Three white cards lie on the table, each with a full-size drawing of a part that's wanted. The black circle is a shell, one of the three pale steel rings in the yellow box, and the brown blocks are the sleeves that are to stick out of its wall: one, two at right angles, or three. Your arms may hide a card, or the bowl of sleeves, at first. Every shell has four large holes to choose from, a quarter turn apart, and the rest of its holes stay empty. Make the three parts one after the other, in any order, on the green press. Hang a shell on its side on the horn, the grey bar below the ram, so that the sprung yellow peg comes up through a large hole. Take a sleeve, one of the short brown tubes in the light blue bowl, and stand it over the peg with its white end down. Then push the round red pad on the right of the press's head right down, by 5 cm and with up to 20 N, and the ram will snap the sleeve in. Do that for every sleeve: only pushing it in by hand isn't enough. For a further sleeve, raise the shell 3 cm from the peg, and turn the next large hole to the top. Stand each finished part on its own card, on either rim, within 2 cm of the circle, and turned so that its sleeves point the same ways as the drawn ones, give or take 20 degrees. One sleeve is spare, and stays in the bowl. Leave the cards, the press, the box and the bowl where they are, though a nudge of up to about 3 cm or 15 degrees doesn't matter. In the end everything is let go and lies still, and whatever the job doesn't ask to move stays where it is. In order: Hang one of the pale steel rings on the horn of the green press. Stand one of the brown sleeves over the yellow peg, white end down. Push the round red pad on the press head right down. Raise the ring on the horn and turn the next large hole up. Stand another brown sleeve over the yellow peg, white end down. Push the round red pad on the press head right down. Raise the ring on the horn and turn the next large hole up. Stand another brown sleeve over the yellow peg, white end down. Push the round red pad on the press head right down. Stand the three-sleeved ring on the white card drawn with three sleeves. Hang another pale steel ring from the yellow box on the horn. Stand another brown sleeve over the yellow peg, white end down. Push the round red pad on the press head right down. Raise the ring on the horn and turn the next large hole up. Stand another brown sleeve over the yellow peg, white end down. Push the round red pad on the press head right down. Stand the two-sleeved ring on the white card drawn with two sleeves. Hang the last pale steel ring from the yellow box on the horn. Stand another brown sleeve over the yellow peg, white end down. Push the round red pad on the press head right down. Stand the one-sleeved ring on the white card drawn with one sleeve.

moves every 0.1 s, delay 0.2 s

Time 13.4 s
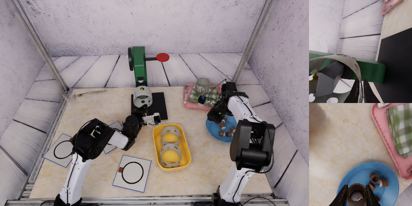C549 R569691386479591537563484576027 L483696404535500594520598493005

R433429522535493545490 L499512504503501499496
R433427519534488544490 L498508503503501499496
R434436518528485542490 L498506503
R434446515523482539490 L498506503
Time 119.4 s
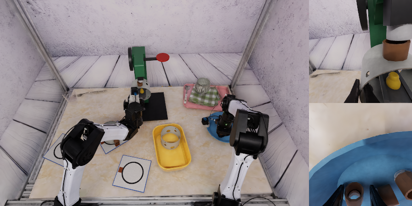C549 R587718376502600501528498596039 L467673408481495598597512520004

L499472500508499492497
L501496503502500498497
L503520506496502503497
L502520506496502503497
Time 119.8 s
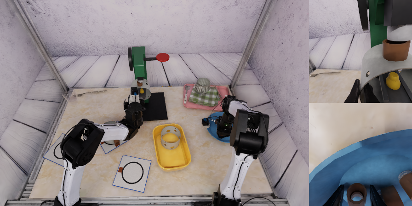C549 R588719375502600500529499596039 L467673408480495598597511520004

L502518505496501503497
L501518505496501503497
L501518505496501503497
L501518505496501503497
L501518505497501503497
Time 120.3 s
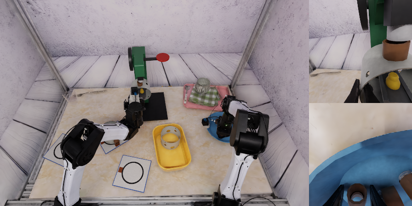C549 R587719375502600500529499596039 L467673408480495598597511520004

L501517504497501503497
L500514503497501502497
L499506502
hold
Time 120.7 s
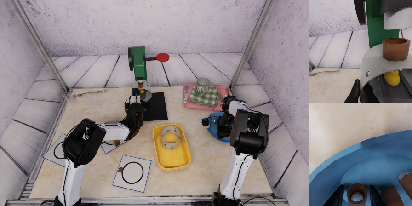C549 R587719375502600500529499596039 L468677409481497598597513519004

hold
hold
hold
R500500500500500500472 L499504501504501486497
R500500500500500500472 L499510502507502471497
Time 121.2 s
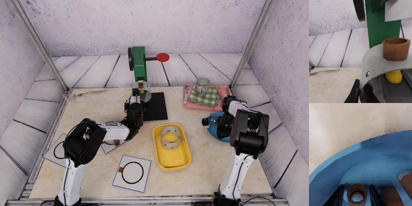C549 R587719375502600500529499596039 L467678409482498598597514518004

R500500500500500500485 L499516503510503455497
R500500500500500500486 L500521504512503446497
R500500500500500500486 L505518505514503440497
L511514506516503438497
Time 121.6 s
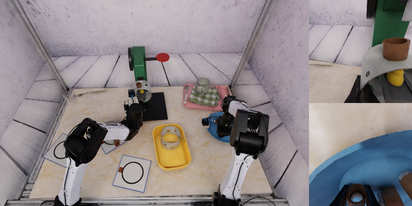C549 R587719375502600500529500596027 L468680410482499598598488518004

R499480501501501500490 L515515505514502438497
R497459501503501500490 L518517502511500438497
R490445504510507506490 L521515500509501439497
R484434509519512511490 L522513501508501441497
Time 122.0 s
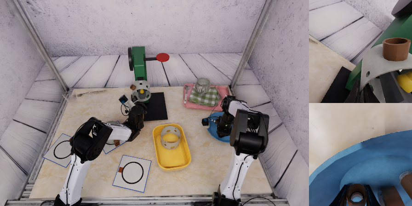C549 R587719374501600499529501596027 L470687413482501598576437514004

R468422519531516519490 L521510500507501449497
R455419525538517525490 L518511498506501457497
R445425528539515530490 L513511497503501471497
R441428531539513534490 L509510496501501482497
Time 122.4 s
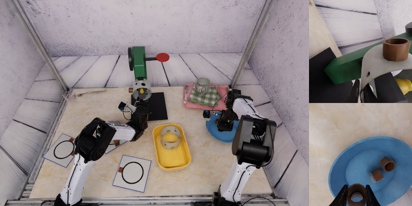C549 R582702376492598517540488591027 L476687413485503599531405508004

R437433532537508538490 L505508497500500491497
R437434530536504541490 L504507498499500496497
R436433529533499543490 L505513498
R435430527531495544490 L505518498499500499497
